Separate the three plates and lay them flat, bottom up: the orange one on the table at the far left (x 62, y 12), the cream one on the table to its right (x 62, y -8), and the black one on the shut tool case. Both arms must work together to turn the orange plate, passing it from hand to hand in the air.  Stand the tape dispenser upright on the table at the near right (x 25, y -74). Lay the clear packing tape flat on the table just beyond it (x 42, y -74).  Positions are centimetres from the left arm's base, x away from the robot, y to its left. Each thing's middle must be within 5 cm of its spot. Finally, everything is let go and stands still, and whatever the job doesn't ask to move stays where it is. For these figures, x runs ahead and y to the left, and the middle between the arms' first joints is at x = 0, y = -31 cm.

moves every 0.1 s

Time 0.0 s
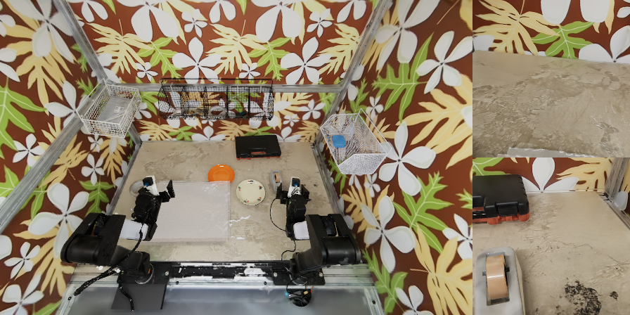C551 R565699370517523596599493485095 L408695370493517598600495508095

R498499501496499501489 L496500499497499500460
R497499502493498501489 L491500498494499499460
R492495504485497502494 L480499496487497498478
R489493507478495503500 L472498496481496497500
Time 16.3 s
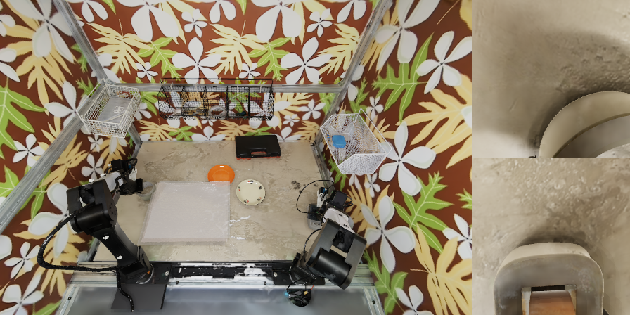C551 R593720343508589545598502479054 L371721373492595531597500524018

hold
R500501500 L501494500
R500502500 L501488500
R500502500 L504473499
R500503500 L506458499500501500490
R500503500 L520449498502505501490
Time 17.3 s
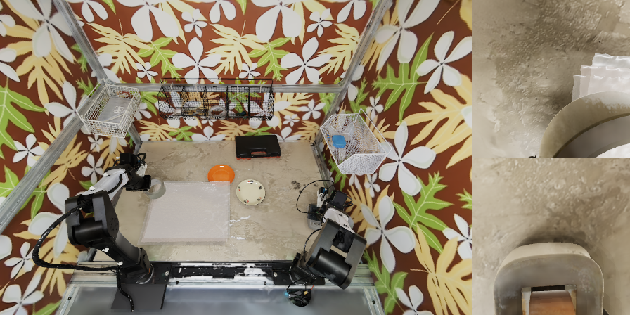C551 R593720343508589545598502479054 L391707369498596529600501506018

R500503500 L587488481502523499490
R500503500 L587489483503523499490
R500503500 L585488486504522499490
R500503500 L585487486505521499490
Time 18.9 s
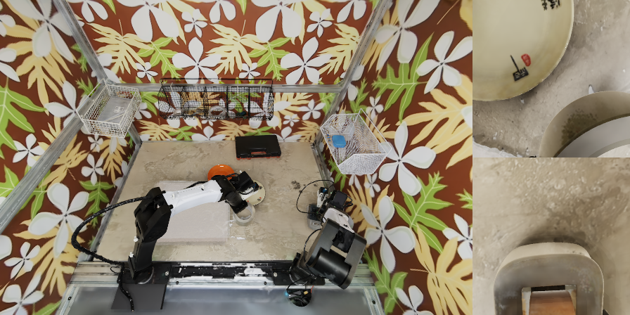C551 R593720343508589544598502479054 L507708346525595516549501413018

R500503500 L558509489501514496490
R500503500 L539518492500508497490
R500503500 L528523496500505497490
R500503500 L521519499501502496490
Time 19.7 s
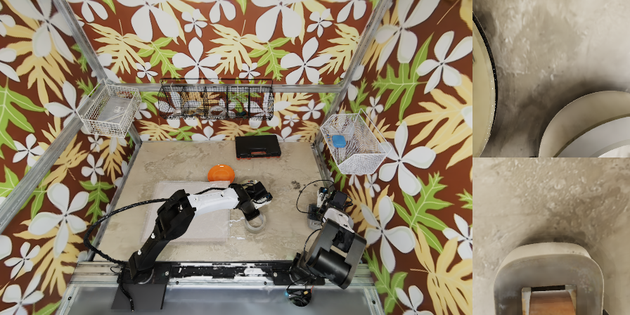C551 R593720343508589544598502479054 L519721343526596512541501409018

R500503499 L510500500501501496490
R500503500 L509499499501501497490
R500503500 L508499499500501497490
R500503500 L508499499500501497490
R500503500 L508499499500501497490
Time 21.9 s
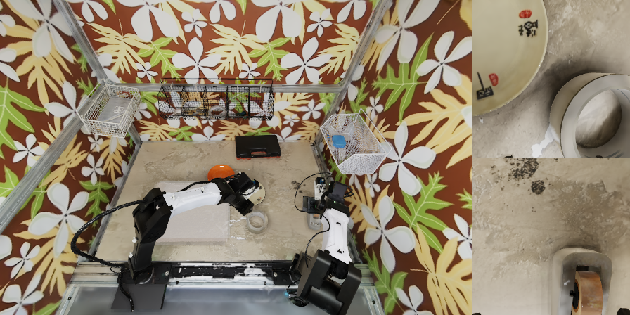C551 R582699344504585552600499493080 L510707344542590512568478430046

R420498458492479504500 L466464526481449472500
R418504454490478503500 L469462526482449470500
R423506453490480502500 L471459527482448469500
R427505455490481500500 L470459527482448469500
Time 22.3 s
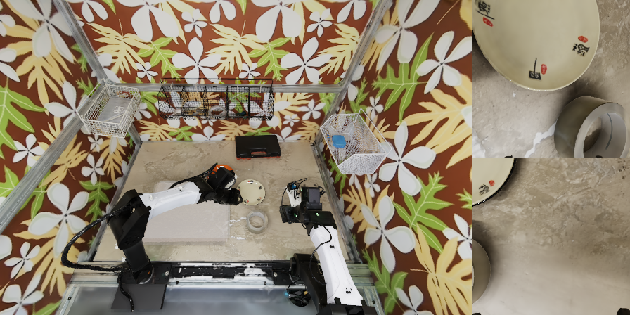C551 R552696335484585550596502527080 L499700350555581520583449477046

R432504457491483498500 L469459528482448469500
R442504462493486496500 L469462527484452472500
R451501468496489495500 L469465525486455474500
R470497480498496496500 L475471521489464480500
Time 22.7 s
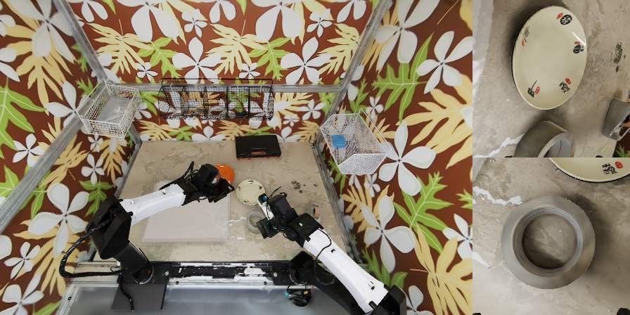C551 R528697322471588538584504554080 L491692356562571533568430522046

R481495490500499496500 L478477517492471485500
R496495498501504497500 L484483513496481490500
R503494501502505498500 L486489510499487494500
R506494502502505498500 L487491508501491497500
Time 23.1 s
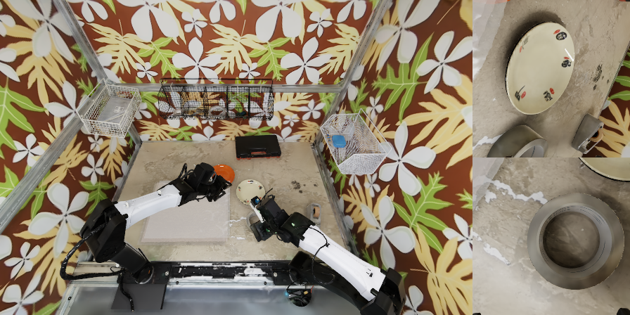C551 R523697320473589536583504555080 L490690358563568538557427537046

R506495502502504498500 L488490507502493498500
R506495502502503498500 L487490507503494499500
R506495501502502498500 L487491506503494500500
R505496500502502498500 L489492505503495500500
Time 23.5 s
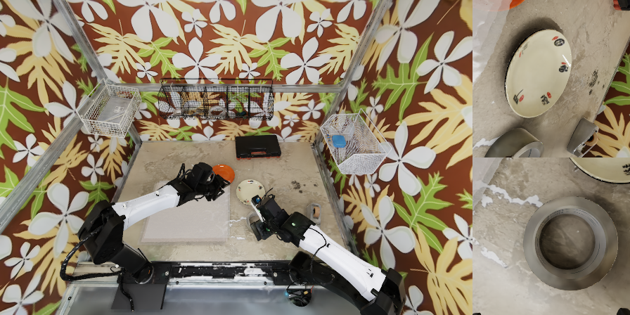C551 R524696321474589538585502553080 L488688359562567541555426539046

R505498499 L494495503502497500500
R504499499 L497499502
R503500499 L499502501
hold
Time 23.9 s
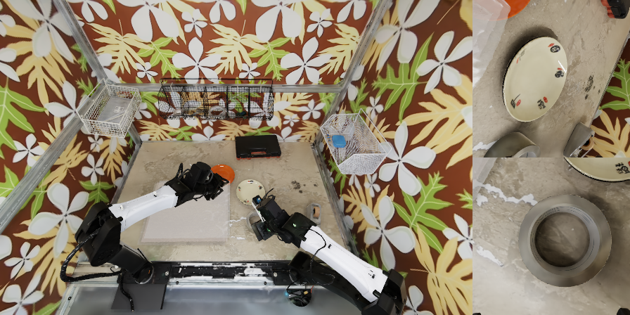C551 R525696321475589539585501552080 L487687360561566543554425539046

hold
hold
hold
R493505504500499501474
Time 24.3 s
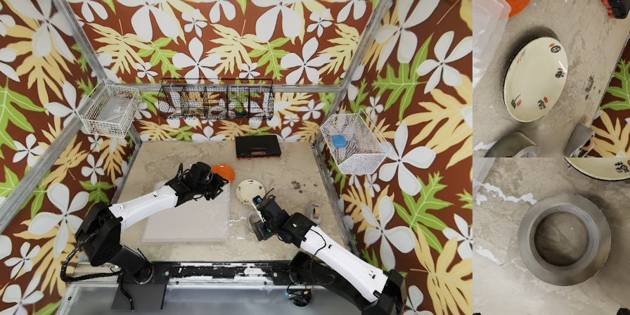C551 R525696321476589539585501552074 L487687360561566543554425539046

R487510507500498501474
R477525511499497500487
R470538513498496500500
R469547514497496499500
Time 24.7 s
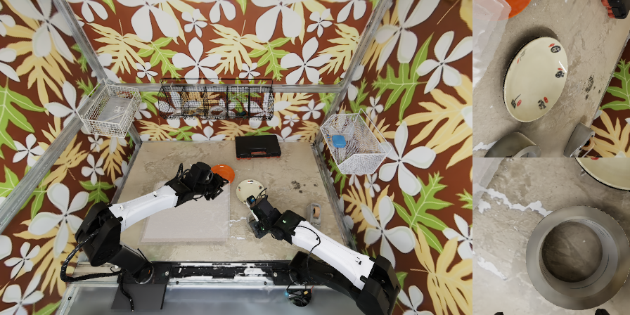C551 R520703324477591535584500555054 L487687360561566543554425539046

R470546515498497500500
R474536515501498503500
R478532514502498504500
R486526510501499503500
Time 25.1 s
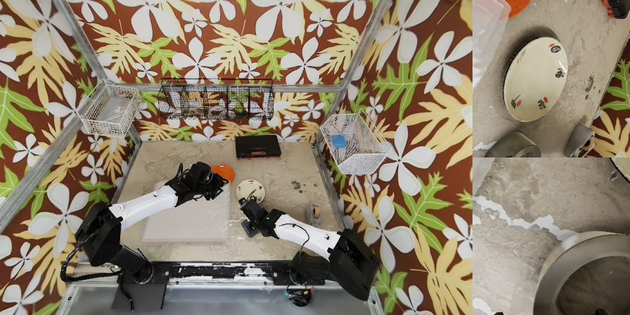C551 R514715328479592533583499556054 L487687360561566543554425539046

R490521507
R494513504
R497510501
R499508498
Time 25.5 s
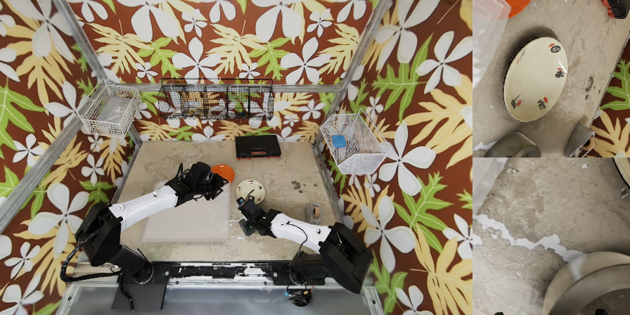C551 R511717330476591535583500556054 L487687360561566543554425539046

R501510496
R503510496
R503510495
R502509495
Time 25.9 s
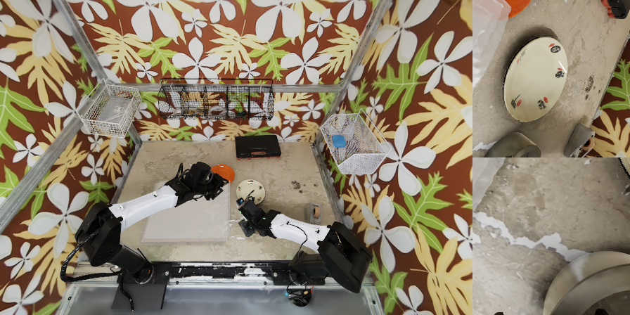C551 R512719329477591534583500556054 L487687360561566543554425539046

R501505497
hold
hold
hold
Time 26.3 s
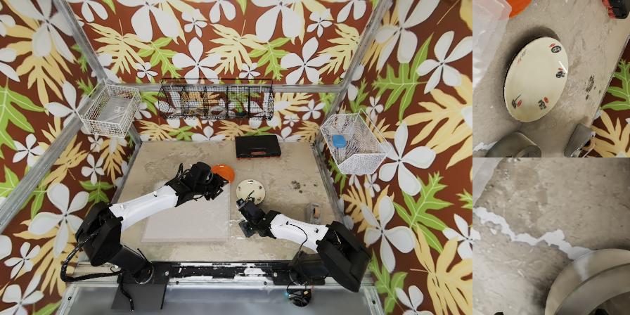C551 R511720329476591533582501557054 L487687360561566543554425539046

hold
hold
R500500500500500500460
R500500500500500500460
R500500500500500500465
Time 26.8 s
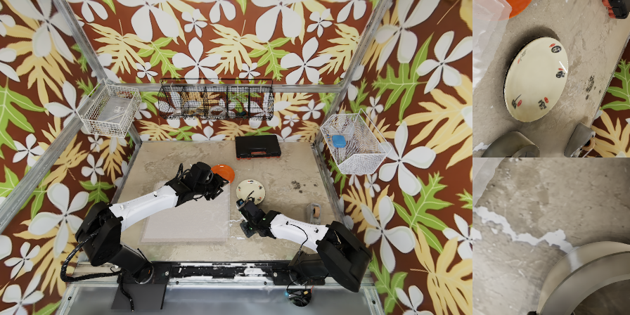C551 R511720329476591533582501557018 L487687360561566543554425539046

R501500500500500500483
R501500500500500500483
R501500500500500500484
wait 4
R501494500
R501488501
R505476505500501500490
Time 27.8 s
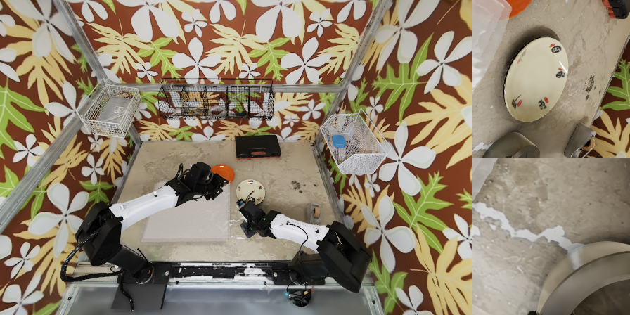C551 R512720328477592532582501557017 L487687360561566543554425539046

R507464511501503500490
R515458527502508501490
R523459537503512501490
R538471548502518500490
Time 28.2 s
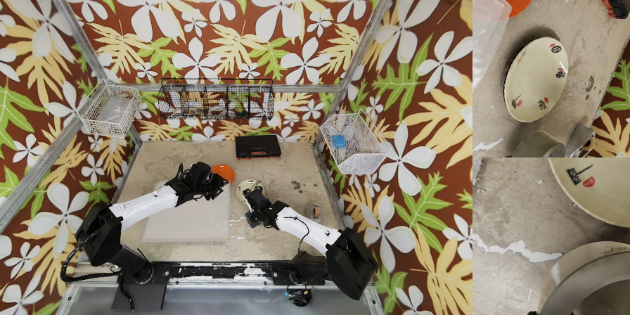C551 R519710337480591535588501547017 L487687360561566543554425539046

R545480554501521500490
R548486559500523500490
R547488562500524500490
R548489561502524500490
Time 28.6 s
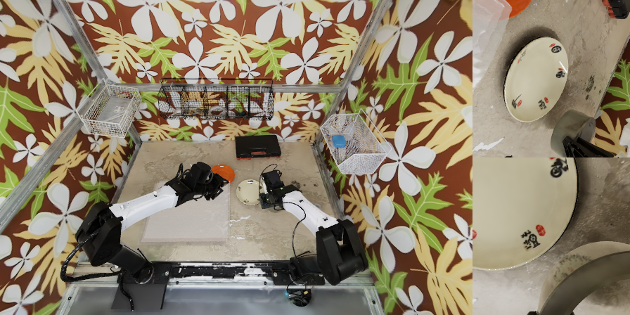C551 R537708355492592537598501519017 L487687360561566543554425539046

R550488560503524501490
R556491556503525501490
R560493555503527500490
R563495552504528500490
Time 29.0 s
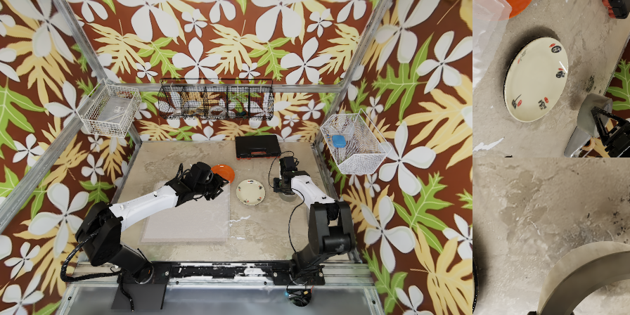C551 R556708371502593537600501491017 L487687360561566543554425539046

R565496552504528500490
R562500548505526499490
R558503545505524498490
R543510533504517498490
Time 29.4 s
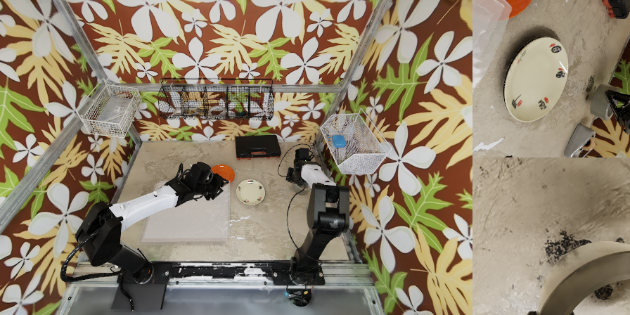C551 R576712383512593535594501466017 L487687360561566543554425539046

R532516526504512498490
R520516518504507498490
R513514516504505498490
R508508514504503497490
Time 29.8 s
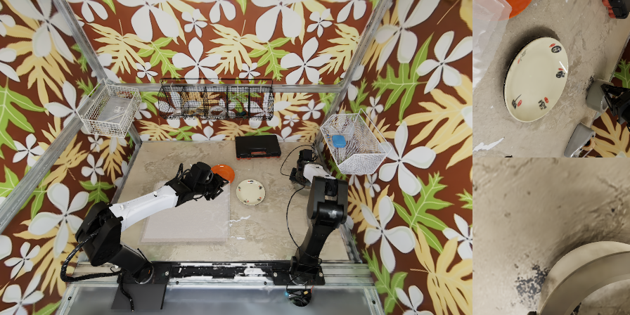C551 R581718386514593535592501460017 L487687360561566543554425539046

R506505510504503498490
R505502507503503498490
R505500506502503498490
R505499506502503498490
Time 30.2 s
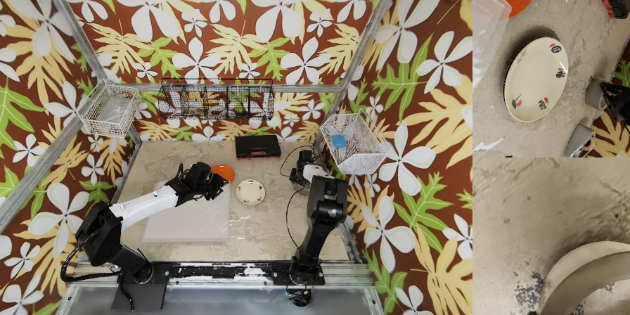C551 R581719387514592536592502460017 L487687360561566543554425539046

R505499506502503498490
R505499506502502498490
R504499505501502498490
R503498504
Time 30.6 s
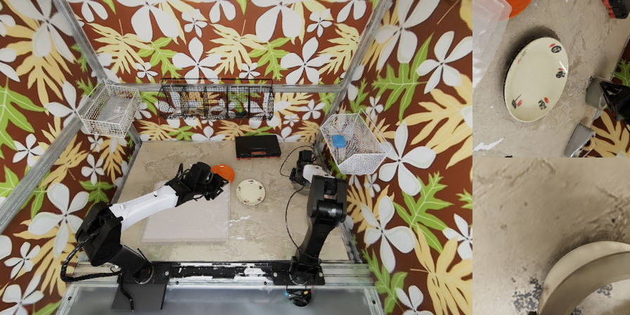C551 R582720388516592536591501459017 L487687360561566543554425539046

R502498504
R501498503
R500498502
R500498501
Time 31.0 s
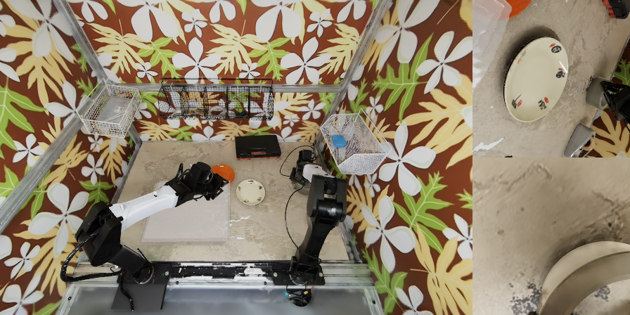C551 R583720388517592536591500458017 L487687360561566543554425539046

R499498501
hold
hold
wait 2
R499500499500500500526
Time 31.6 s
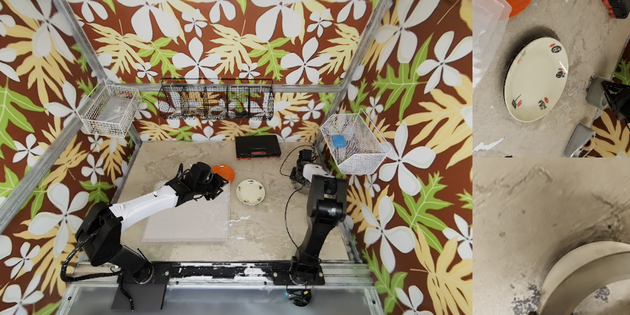C551 R583719389517592536591500458019 L487687360561566543554425539046

R499500500500500500526
R499495498500500500521
R498489496
R493478490500501502500
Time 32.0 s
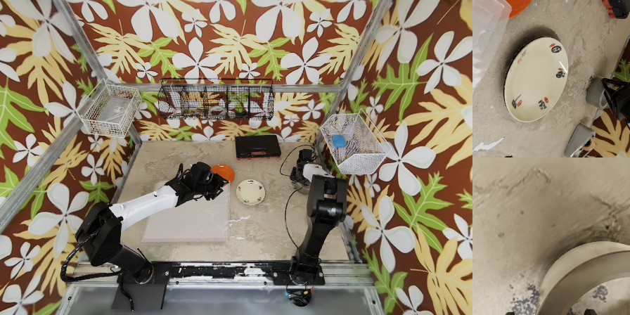C551 R583719388517592536590500457042 L487687360561566543554425539046

R489466486500502502500
R477458479500505506500
R465456475500508509500
R446467467497511514500
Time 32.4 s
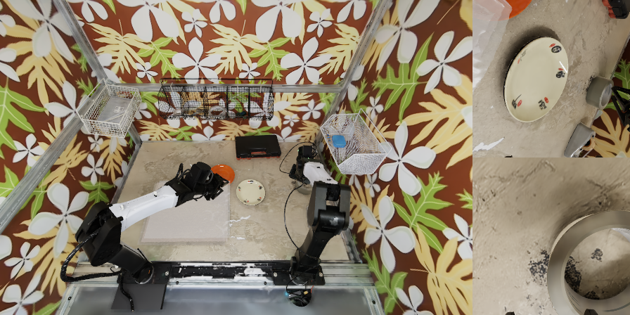C551 R577708384515592536588504453042 L487687360561566543554425539046

R434478461494514519500
R427487457492517522500
R426490454491519524500
R426492451491520524500
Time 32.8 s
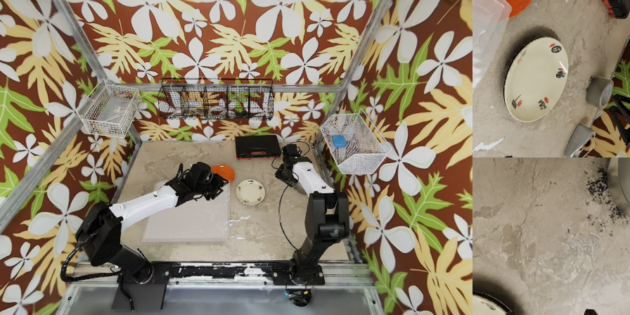C551 R555701375503595532580517442042 L487687360561566543554425539046

R427493450490520524500
R432493452490519523500
R437494456490517521500
R453496464491514517500
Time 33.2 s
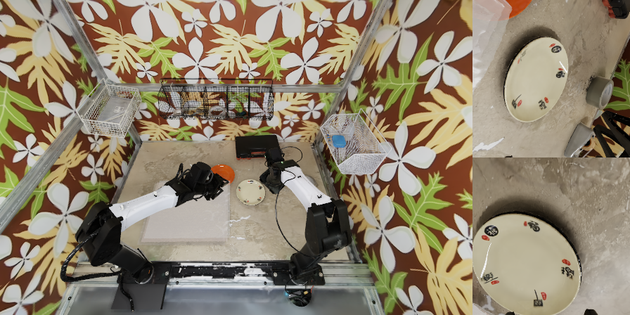C551 R533697365488595528566529430042 L487687360561566543554425539046

R466498470492511513500
R483501478494508509500
R492502483495505505500
R497502486496503503500
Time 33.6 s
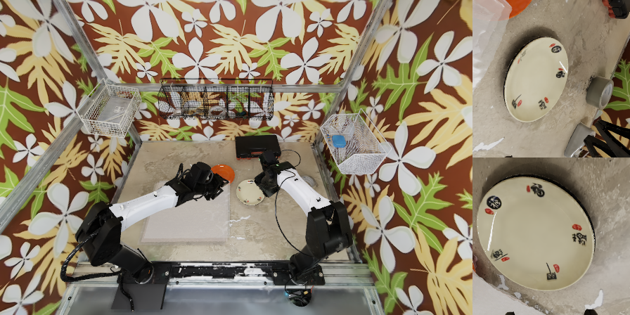C551 R527697361483595526558531424042 L487687360561566543554425539046

R498502488497501502500
R498502488497500502500
R498502488497499502500
R498501490
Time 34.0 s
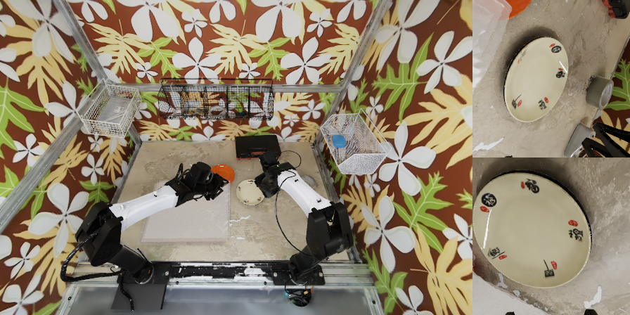C551 R527697360482595524556530423042 L487687360561566543554425539046

R498500493
R499501496
R500501498
hold
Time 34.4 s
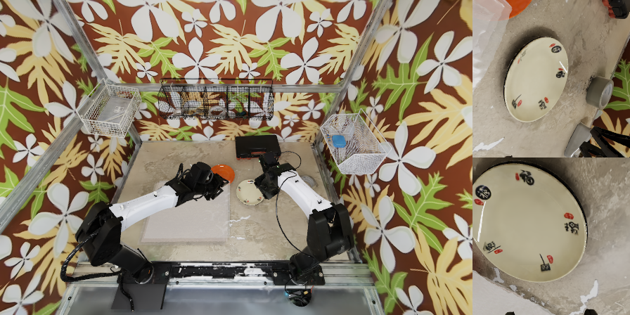C551 R526697358481595523557530423042 L487687360561566543554425539046

hold
hold
hold
R501507501497500497513
R501515501494501495513
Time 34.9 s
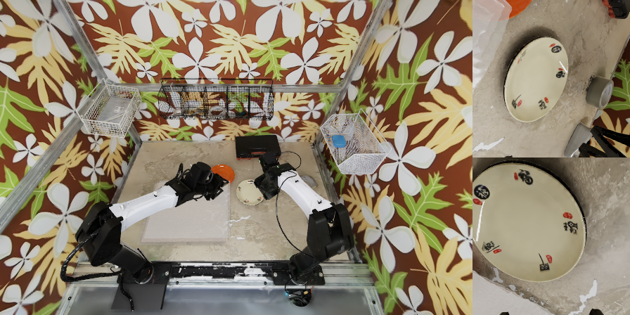C551 R526698358481596522557529423051 L487687360561566543554425539046

R503532502488501490507
R504547505482502486500
R505554507481502484500
R506553506482502484500
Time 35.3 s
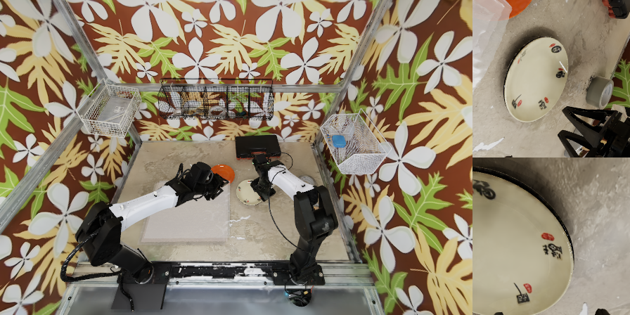C551 R526712359492600505559509419055 L487687360561566543554425539046

R506542503488502488500
R506533502493501491500
R506522502497501494500
R504519503499501496500
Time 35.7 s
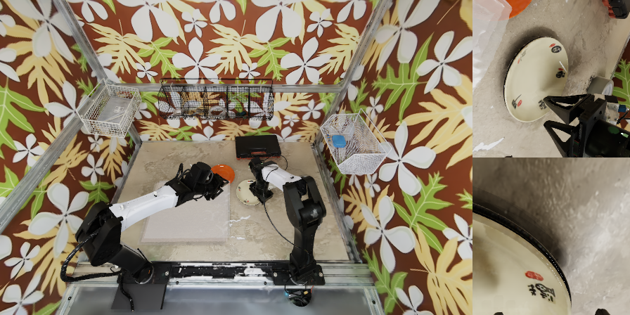C551 R527720359498600497558499419055 L487687360561566543554425539046

R504517502499501496500
R504517500498501496500
R505515499498501496500
R504513498498500496500
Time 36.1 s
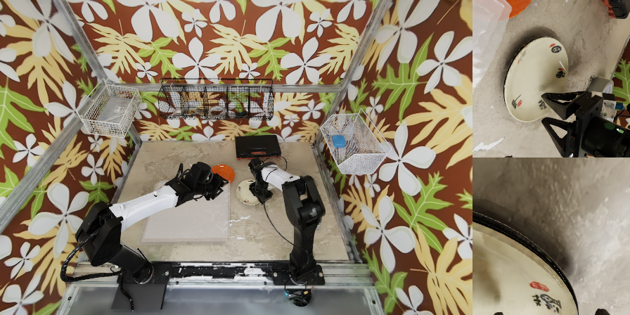C551 R527722360498600498558500419055 L487687360561566543554425539046

R505512498498500496500
R504511498498500496500
R504511498498500496500
R504511498497500496500
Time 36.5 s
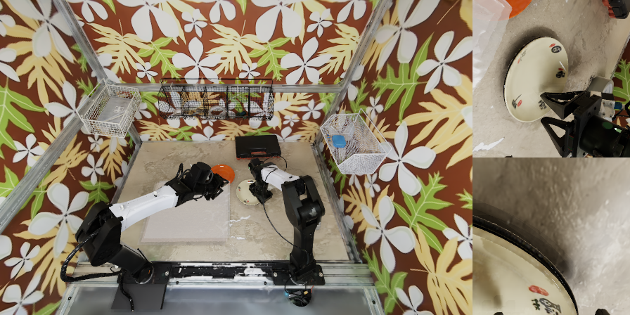C551 R527723360499600498558499419055 L487687360561566543554425539046

R504509498498501497500
R503505499
R502502500
R502502500
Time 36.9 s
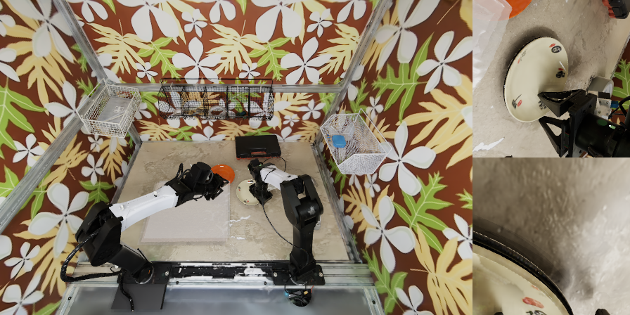C551 R527724360501600497558497418055 L487687360561566543554425539046

R502502499
R502502499
R501502499
R501502499
R501502499
R501501499
R501501499
R501497499499500500494
R501492499499500500494
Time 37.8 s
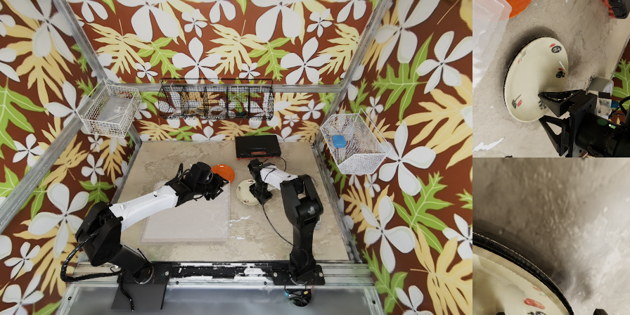C551 R527724360501600497558497418051 L487687360561566543554425539046

R501492499499500500488
R501492498499500500488
R500492498499500500488
R500492499499500501488
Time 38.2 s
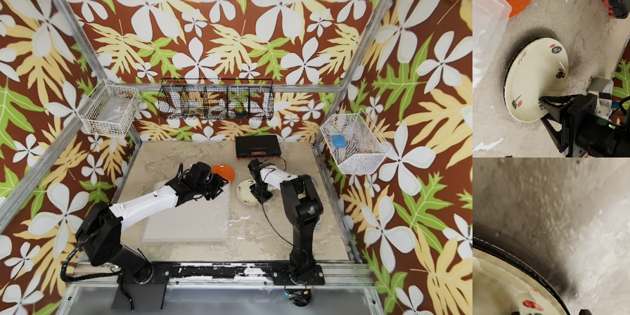C551 R528724360502600497557497418034 L487687360561566543554425539046

R499492499499500501488
R499492499499500501488
R499494500499500501488
R498495501500500501488
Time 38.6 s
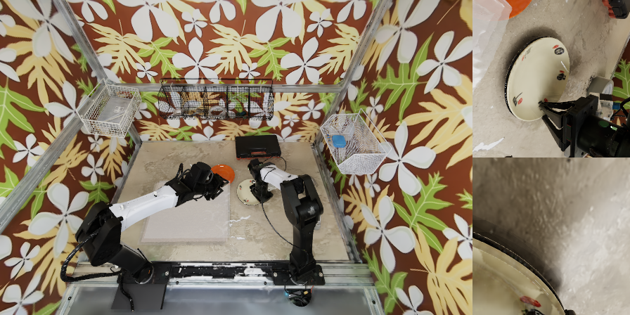C551 R528723359503600495557495418017 L487687360561566543554425539046

R498495502501500502490
R497496503501500502492
R497496503502500502492
R497497503502500502495
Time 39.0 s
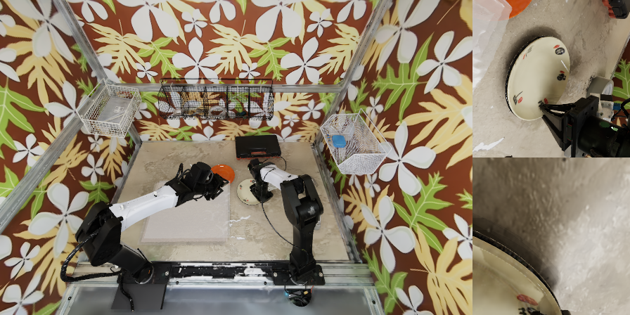C551 R528723359503600495557494418013 L487687360561566543554425539046

R497497503502500502495
R497497505504499504487
R496497507507499505490
R496497506510499508490
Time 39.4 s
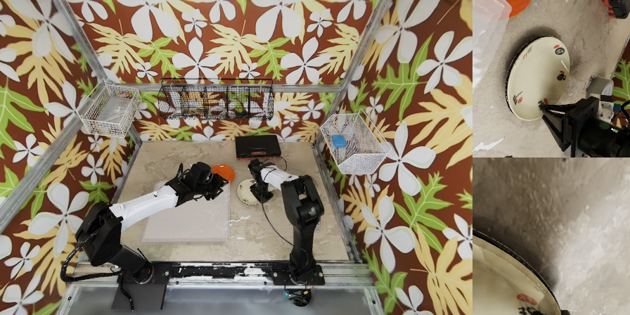C551 R528723359502600497558496418013 L487687360561566543554425539046

R496497505513499510490
R496497504512499511490
R495497504510499510490
R494495505508499509490
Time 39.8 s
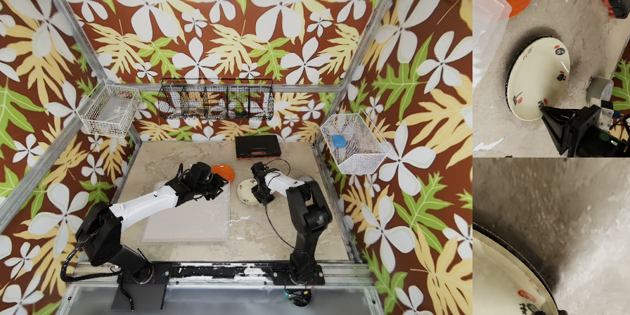C551 R529723358496600508557508418010 L487687360561566543554425539046

R494493505507499508491
R494488506509498510491
R493483507511498511491
R493477508515498514491
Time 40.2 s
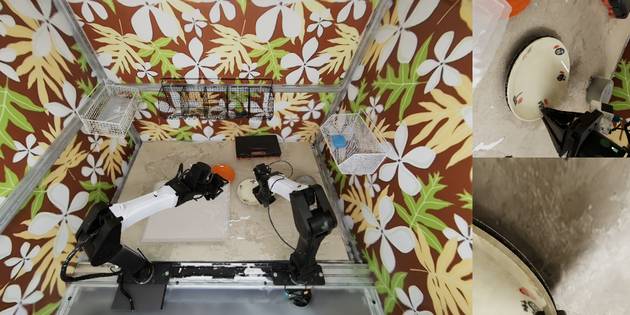C551 R529722358491599514556516419008 L487687360561566543554425539046

R492472509518498515492
R492465511522498518493
R491460514526498520494
R487456516529497521494
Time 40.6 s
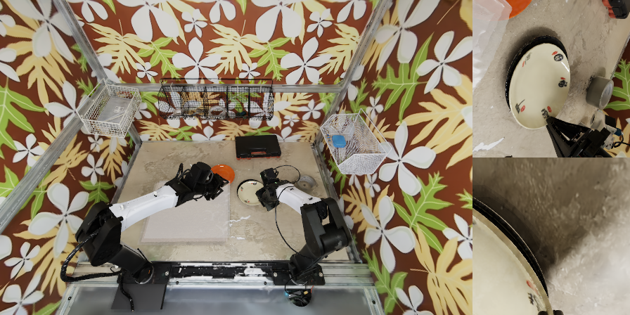C551 R530718355481594527552533421005 L487687360561566543554425539046

R483451519531497522495
R474445525531496522496
R468441529530497521497
R466444529525497517497
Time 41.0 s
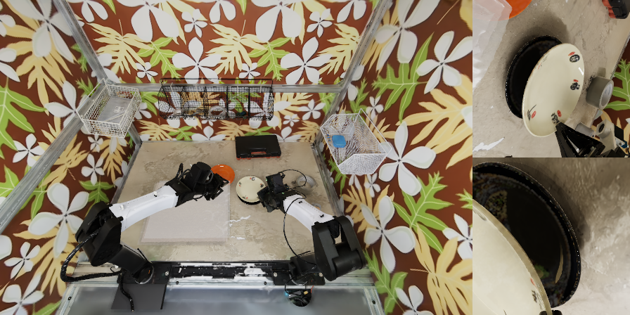C551 R526710357469584545546555430004 L487687360561566543554425539046

R468450526521497514497
R474459520516497511497
R481463518514498509497
R486465517513498508497
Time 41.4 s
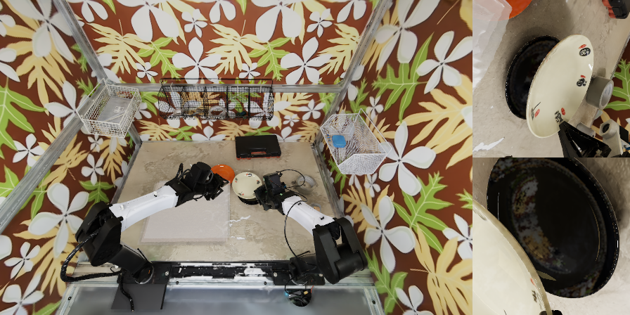C551 R522708359465580548544560433004 L487687360561566543554425539046

R487465517513497508497
R488465517513497507497
R488465517513497507497
R488468516512497507497
